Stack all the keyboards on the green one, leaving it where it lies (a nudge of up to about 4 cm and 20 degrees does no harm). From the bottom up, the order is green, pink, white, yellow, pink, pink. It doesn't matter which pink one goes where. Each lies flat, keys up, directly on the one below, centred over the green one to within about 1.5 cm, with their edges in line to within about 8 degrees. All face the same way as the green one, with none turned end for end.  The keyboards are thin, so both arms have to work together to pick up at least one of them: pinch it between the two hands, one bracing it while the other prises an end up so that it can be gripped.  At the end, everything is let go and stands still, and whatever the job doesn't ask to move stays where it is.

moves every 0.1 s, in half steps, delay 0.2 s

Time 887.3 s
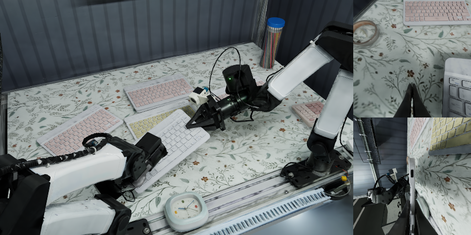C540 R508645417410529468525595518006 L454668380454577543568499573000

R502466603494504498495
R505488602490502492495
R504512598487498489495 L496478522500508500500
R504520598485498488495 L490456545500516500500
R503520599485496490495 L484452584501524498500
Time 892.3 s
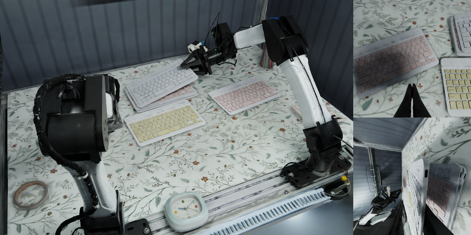C540 R508657504409539484535591523035 L443662430473578556590500544000

R537572505511502453500
R551556513510502461500
R568542519508500467500
R576532524507500470500
R563492502512504468500
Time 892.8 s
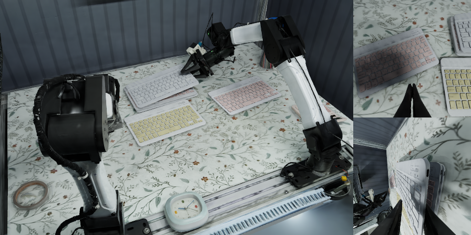C540 R511663504417555486550582528035 L443662430473578556590500544000

R544460467516506463500
R522448419519508460500 L521504508
R505430391525506460500 L543506516
R500450380529508462500 L569520528
R501482389531514463500 L580534536
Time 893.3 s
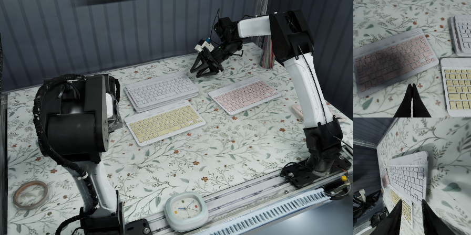C540 R518656496426567492561572533035 L446662431473578556590500544000

R509524397529518462505 L560546533
R512544406529522462505 L536546529502492501500
R512564423533522463500 L511538523506492500500
R512574438537522465500 L499532521508494501500
R514576473535522470500 L496528516506496500500
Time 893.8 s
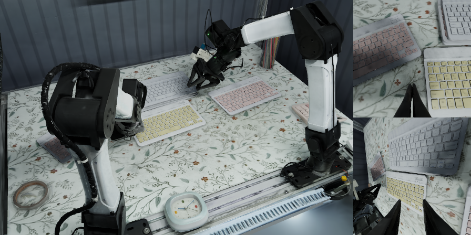C540 R516659466441581503574553542040 L458671434473580554590501543000

R516572502533522476500 L498532510
R515552527528520483500 L498528506
R513544533522516487500 L499522502
R514544526515514489500 L498518499
R518550515509510486500 L498516499
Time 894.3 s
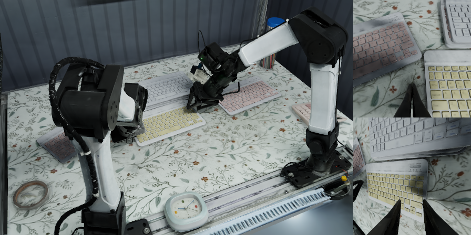C540 R516668462447584515580542543040 L458673436473579556590500544000

R521544508507508486500 L499518497
R519534505507508488500 L499518497
R519526505507506488500 L499516497
R520526503505506487500 L498508499
R521526501504506484500 L500504500
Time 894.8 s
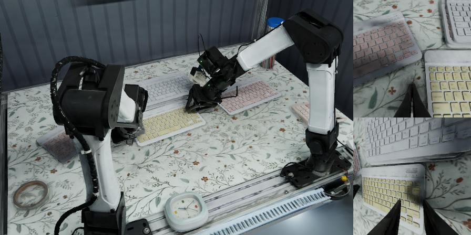C540 R515671464447583518580542543040 L458675436473579556590500544000

R521526501504506484500 L501504498
R521524501503506486500 L499504497
R519524501500506487500 L500504496
R518522498500504489500 L501504496
R511512498500502494500 L501504496
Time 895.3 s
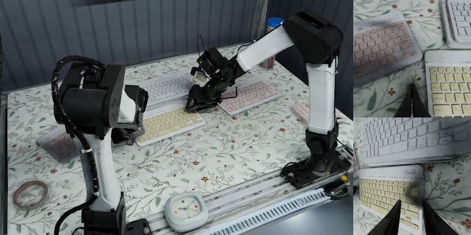C540 R516673464450584521582538543040 L458675436472578556590500544000

R511512498498502493500 L500504496
R511512498498502493500 L500504496
R511510498498502495500 L501504496
R511510498498502495500 L501504496
R511512498498502495500 L500504496
R511512498498502495500 L499504497
R511512498498502495500 L501504496
R511510498498502495500 L501504496
R511510498498502495500 L501504496
R511508498 L508504501
R511506498498502495500 L519506507
R506506496 L528506510
R500506494 L535504515
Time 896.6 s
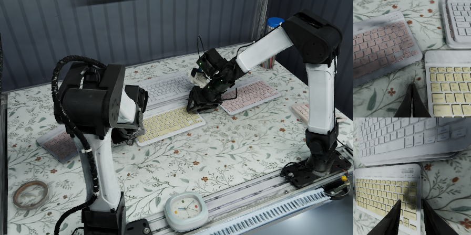C540 R516673464450584521582538543040 L458675437470577556589501545000

R495506492 L541504517
R489506489 L543504516498502495500
R483506487495498496500 L545504517496502492500
R480506486494496498500 L546504515496504492500
R480494486487496512500 L536504511496504492500
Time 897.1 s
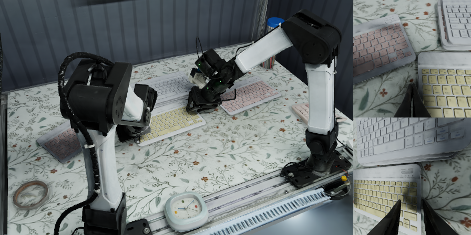C540 R516673464453585524584534542040 L462675439467576556588504547000

R475480482481496527500 L536504511497506490500
R470470478475496540500 L536504511498508489500
R464460476472494552500 L536504511499508487500
R457450471472492558500 L536504511500510487500
R451442467471488560500 L536504511500510487500
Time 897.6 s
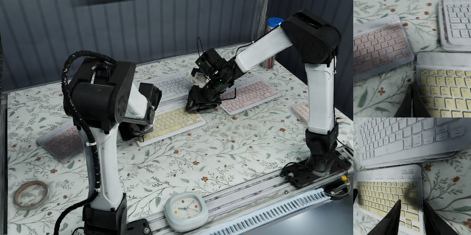C540 R516673465445581520582546535040 L462675439465576554587506549000

R451432467472486562500 L536504511500510487500
R451424467471484566500 L534504511500510487500
R451414467473480571500 L536504511500510487500
R449406464475478574500 L536504511500510487500
R447398465478476577500 L536504511500510487500
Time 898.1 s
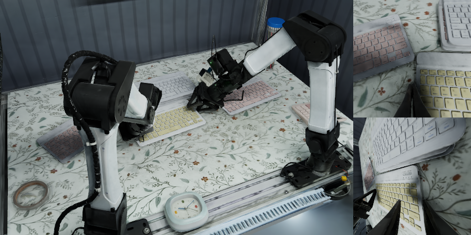C540 R517672465429570513571567522041 L462675439464576554587506549000

R444390468479476578500 L536504511500510487500
R444388468483474581492 L536504511500512487500
R444392466484472582492 L536504511500512487500
R448404461492468567491 L538504512500512487500
R453412461499468553495 L538504512499512487500
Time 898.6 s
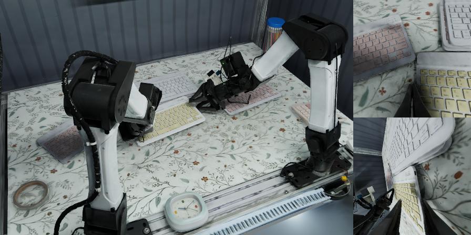C540 R515667465412547509548588507033 L462675439464576554587506550000

R465420474507474539500 L534504511500512487500
R475436482509480527500 L531504507500510487500
R482452485508484520500 L520504503499508491500
R485460488507488515500 L515504501498506493500
R488470491508488514472 L511504500498504495500
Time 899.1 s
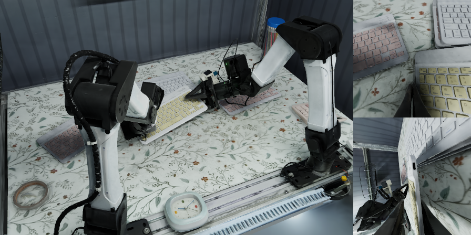C540 R512661462406534501534594508029 L465675441468577556588502547000

R491484495508490512472 L507504498498504495500
R496492499505494508489 L495504492
R499498497500496504495 L485502488
R499488497499498502495 L473486481
R499478497499498502495 L462468475
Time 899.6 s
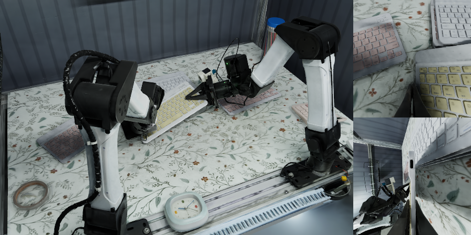C540 R511659462404529499529595513006 L465675441470577556589501546000

R499444497 L437450462
R499410497 L411430454499496508500
R494378521 L388424458491498507500
R489356553505500508495 L384430463479504505500
R485372592507500511495 L384454461466512500500
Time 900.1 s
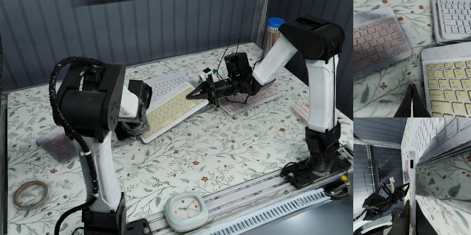C540 R510651462405531497531595510006 L457669435481583553591495542000

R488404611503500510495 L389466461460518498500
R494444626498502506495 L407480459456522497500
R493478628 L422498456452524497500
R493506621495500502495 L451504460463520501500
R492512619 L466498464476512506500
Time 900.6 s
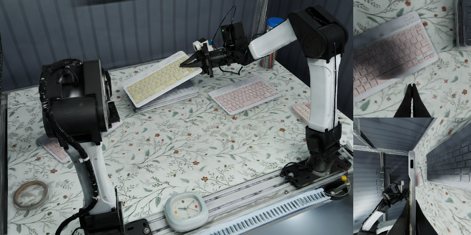C540 R505639486404527500527596509006 L442666432494594534594494534000

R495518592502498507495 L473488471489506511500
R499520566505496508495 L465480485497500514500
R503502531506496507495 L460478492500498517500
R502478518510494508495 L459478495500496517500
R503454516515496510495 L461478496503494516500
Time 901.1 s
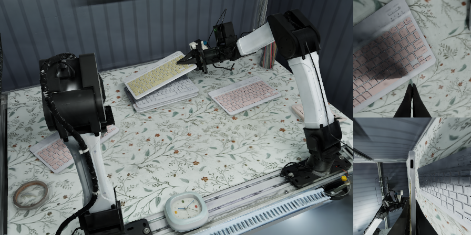C540 R504650499404528500528596502006 L443668428499597526596493528000

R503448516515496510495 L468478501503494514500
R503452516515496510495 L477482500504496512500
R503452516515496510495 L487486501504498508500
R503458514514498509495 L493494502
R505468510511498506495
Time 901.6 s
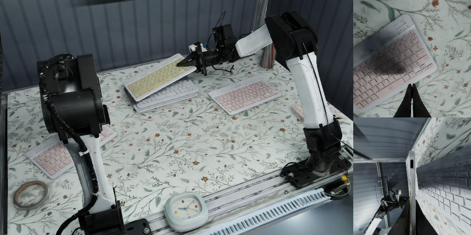C540 R504649500404527499526596504006 L438666427493596527595499530000

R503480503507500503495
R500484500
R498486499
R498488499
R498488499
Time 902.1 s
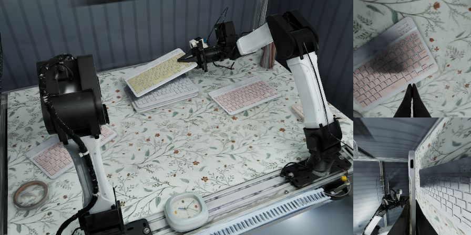C540 R504646501403524499524597508006 L438665427492596527595500530000

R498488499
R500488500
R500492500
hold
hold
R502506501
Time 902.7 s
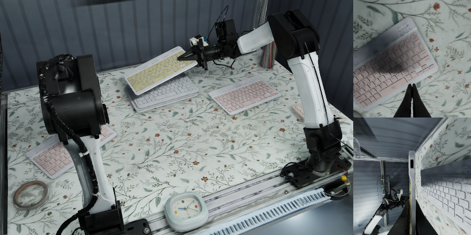C540 R504644501403524500523597510006 L438665428492596527595500530000

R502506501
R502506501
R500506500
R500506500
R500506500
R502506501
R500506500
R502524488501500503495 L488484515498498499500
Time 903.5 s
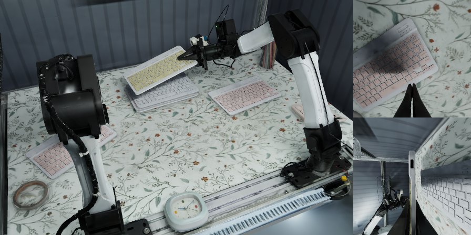C540 R504644502403524500524597510006 L438665428492596527595500530000

R504542478506500507495 L475468531
R504560482504502506495 L451466563498494499500
R500558494 L436478581496494499500
R494548504 L429506582491494497500
R494558504 L429524580489496496500
R498566499494500498495 L435540578489498496500
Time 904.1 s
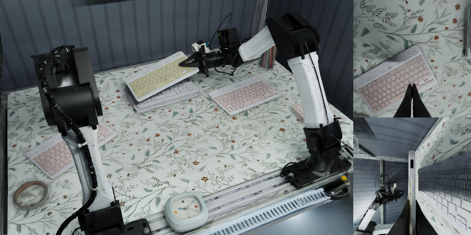C540 R506649500402520502520597515006 L426658443489594531593500536000

R499566497491500497495 L437552577489498496500
R500556496491500497495 L456564554489500496500
R500550496491500497495 L475574531491500497500
R500548496491500497495 L496566505491500495500
R500548496489500496495 L501554503495502496500
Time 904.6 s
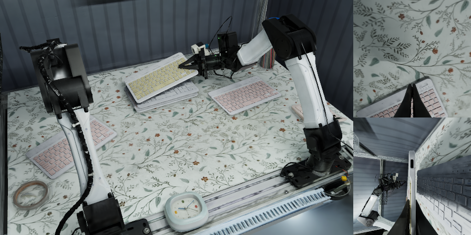C540 R505652500402519503519597517006 L413666458488595528592500539000

R500550496491500490514 L503546503
R498554493493500485513 L504550501
R498556493500500472522 L507554494494502498500
R498556495508500462512 L507554492493502497500
R498558495512500456512 L513546488493502497500
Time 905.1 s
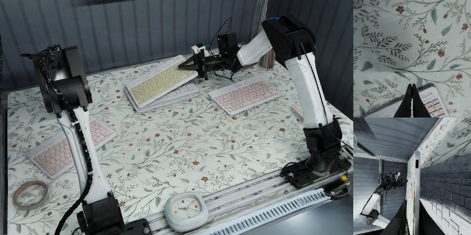C540 R506656500403525503525595517027 L413671459488595528592500539000

R500558494516500452506 L516538487494504498500
R516554497516500451500 L522534481494504498500
R529548502516500451500 L527524478494504498500
R554532516513500460500 L536514484498508499500
R574520524510500467500 L544510480498508499500
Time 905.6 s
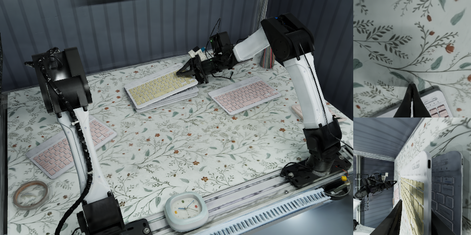C540 R506664500411545506545586525035 L414676457489596527592500539000

R582504526507498475500 L553512477494510498500
R588494533506500479500 L556512481494512498500
R549462499507498477500 L554514482494512498500
R507430460505494476500 L555514478493512495500
R469424418505492474500 L556514476491512495500
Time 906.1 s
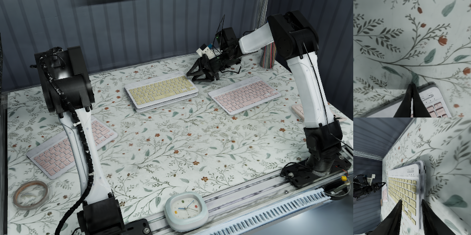C540 R519664506419557511558576530035 L419676455488595529593501536000

R446432392503490474500 L557514474491512495500
R444466381500494470500 L557514472491512495500
R454502378496500466500 L558514470491512495500
R461526381492504463500 L556514470491512495500
R464530386492506463500 L554514469491512495500
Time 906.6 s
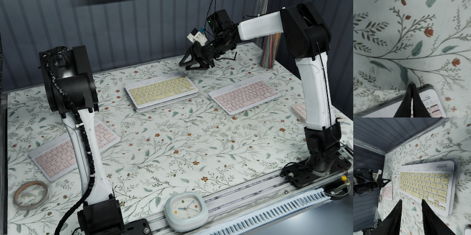C540 R504647487423563511561566544035 L425676454489595530595501531000

R463526388496508464505 L555514467491512495500
R464522390498508465505 L555514467491512495500
R464526390500508466500 L545512470491510495500
R465530393500508466500 L535510475491508495500
R466534398502510467500 L525508479491506497500
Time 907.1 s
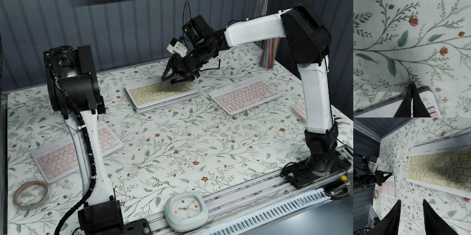C540 R490648463433573510567556549040 L431676451491595530596501527000

R464534403504510467500 L523506479491504497500
R473544428505510470500 L518484485491504497500
R485564449503510469500 L516462491491504497500
R508574479500512470500 L517436489493504497500
R520568497497512473500 L519418490497504497500
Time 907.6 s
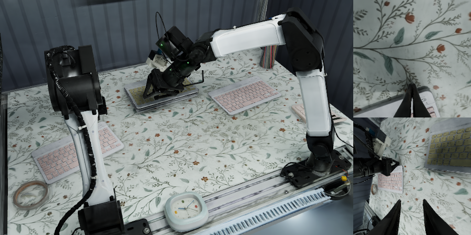C540 R479648444438578512570548553040 L431674451492596528596501527000

R526550505498510478500 L519434488
R522542504496508482500 L519458490
R521540501496506482500 L516482491496504499500
R521540501496506482500 L516494491494504498500
R519536501497506484500 L515494495496504499500
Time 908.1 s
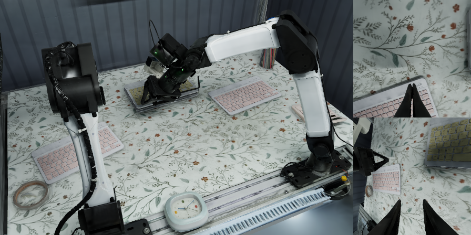C540 R480651445441580514574545551040 L432666450492596528596500527000

R513526499498504489500 L513492499
R509512499498502493500 L512492502
R503504499 L507490503
L502494501
hold
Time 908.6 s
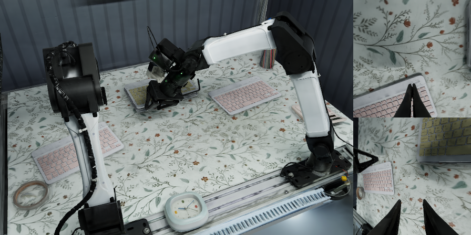C540 R482655445448584514578540548040 L434665449493596526597500526000

hold
L499496502
L499496502
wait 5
R494500498 L489486489506492500514
R492500499 L479472477512484502512
R487500500 L462468452519472505528
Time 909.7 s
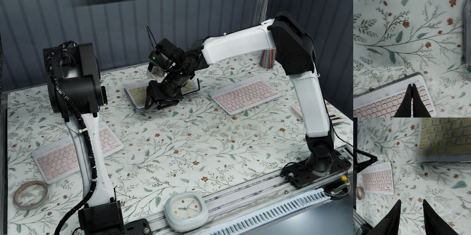C540 R482655445448584514578540548040 L434664449493596527597500526003

R485500501499498502500 L444476434523462507519
R485502501 L430490425525454507529
R485502501 L422498428527452508519
R484504498 L421504430529452509529
R484504498 L421506432531452509519
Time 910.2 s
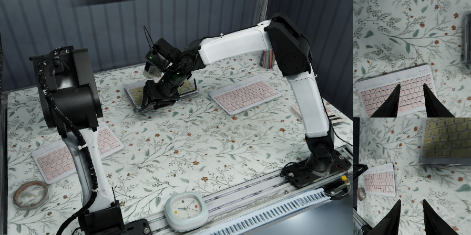C540 R478655446447584515577541549040 L425657434483591539589497545054

R486506497499498497500 L420508434532452512529
R488508498 L420508434532454512519
R488508498 L419512436532454512513
R490508498499498497500 L418514433534454513500
R490510498 L422528435538452518500
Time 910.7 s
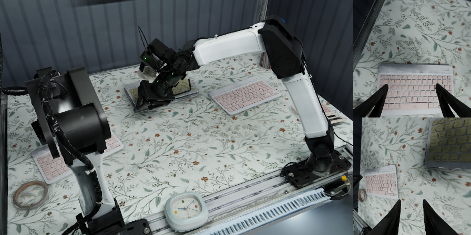C540 R475656446447583514577541550040 L413658419469583546575492565088

R490510498 L423538437544452525500
R488510498 L438536455537458520500
R488510498499496497500 L445522475530464516500
R490510498 L453498500525476514500
R490512498 L468502501516484508500
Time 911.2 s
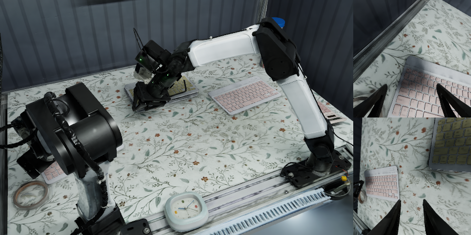C540 R471657446446583514576541550040 L403666406451572549558484580090

R490512498 L481514495509488505500
R489514496 L488526491503490503500
R491514497 L492538488493492491500
R491514497 L494544487484494479500
R490514498499496497500 L493546489481494476500
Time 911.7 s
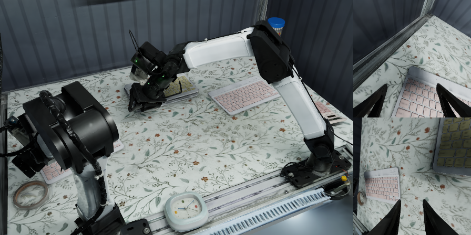C540 R468659446446583513576541551040 L400665407446566552555481581090

R490516498 L495548492481494478500
R493516497 L504556489484496481500
R493518495 L509558486485496482500
R491518495 L511546489490496488500
R491518497 L508532495495496492500
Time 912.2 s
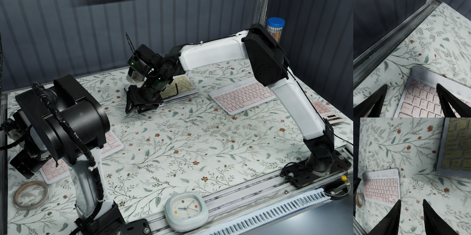C540 R466661446447584513576540551040 L398671407453576544552484584090

R493518497498496499500 L515524506498496495500
R493518497 L522522510498496495500
R492516499 L541522522498500495500
R489514500499494502500 L550524525497504497500
R487514500501494503500 L557524525495508496500
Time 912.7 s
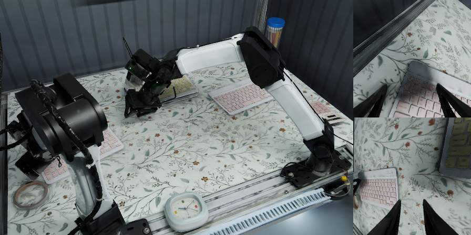C540 R465665446448585512577539551040 L403672411456577546555482582090

R489514500501494503500 L561524521494512498500
R491516501501494503500 L563524519494514498500
R492516499501494503500 L566524518494516498500
R492514499501494503500 L556522510495512496500
R494514500501494503500 L545522504495508496500
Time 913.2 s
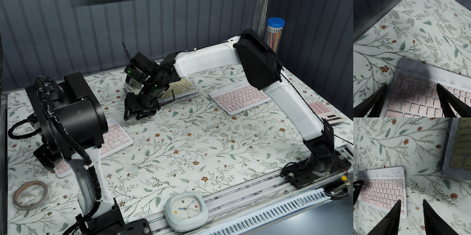C540 R464668446448585512576539551040 L414672418461577551564483575090

R496522499 L524520494498498493500
R498532499 L512516490501490492500
R501538498 L499512487506476483500
R505546498 L492508488511466476500
R505536498 L483506487516456470500
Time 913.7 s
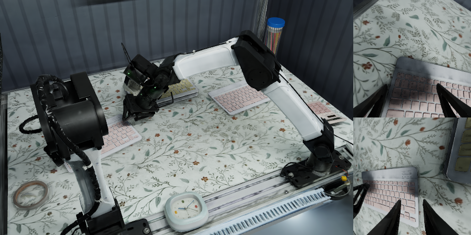C540 R463670446447584512575541552040 L419672421464577553565480573090

R505524498 L477502487518450464500
R503516497 L480502490514462473500
R505514498 L488504493509474482500
R505514498 L498508495503486491500
R508516496 L498510495502490494500
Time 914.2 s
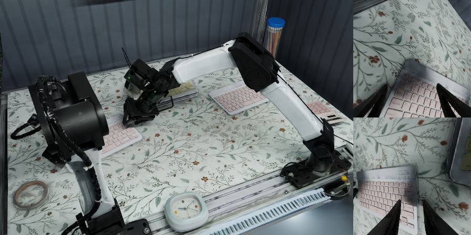C540 R463673446447584512575541552040 L416671420464578552544465583090

R505512498 L498510495500492496500
R507510498 L498510495500494496500
R509510499 L498510493
R509510499 L498510493
R510510497 L500510494
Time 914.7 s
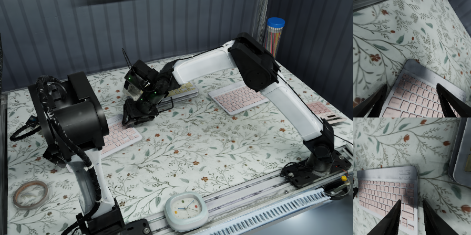C540 R462673446445583511573541554040 L416671420464577552541463583090

R510510497 L500510494
R510510497 L500510494
R510510497 L500510494
R510510497 L502510494
R510510497 L502510494
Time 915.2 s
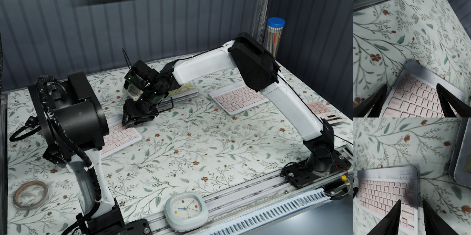C540 R462673446445583511573541554040 L415670420464577552540462584090

R510510497 L502510494
R505510493 L511506500
R498510489 L520502503
R493510485 L527502508
R487510482 L533502510
R482510478498498495500 L536502513
R477510475 L537502514
R476498474490498509500 L530500511
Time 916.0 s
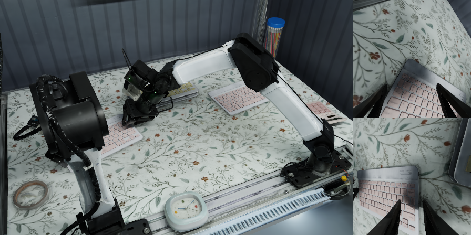C540 R462673446446584511574540554040 L417671420461577550539465585090

R473486471482498521500 L527500512
R470474467475498533500 L527500512503504493500
R463464463468496541500 L527500512503506493500
R458454459464494546500 L527500514503506493500
R451444454462494550500 L527500514503506493500
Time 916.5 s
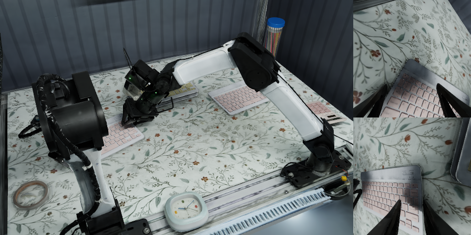C540 R462672446439579507571550549040 L418671420459577548538466586090

R450434451463492552500 L527500514503506493500
R448424451464490557500 L525498514503508493500
R449416449465488560500 L523498513503508491500
R447406448464486563500 L522498515503508491500
R446398446465484564500 L522498515505508491500
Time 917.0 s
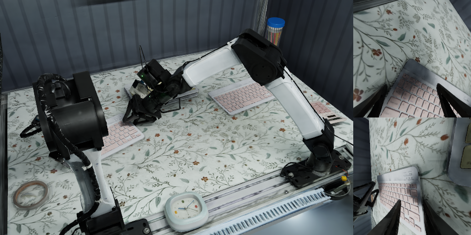C540 R462671447426567499562570534040 L418671420458578547537467587090

R446390446467482567500 L522498515505508491500
R444386443470480570492 L520498514505508491500
R444380443471480572492 L520498514505508491500
R443382442480478565491 L520498514505508491500
R441382442489474558495 L520498514505508491500
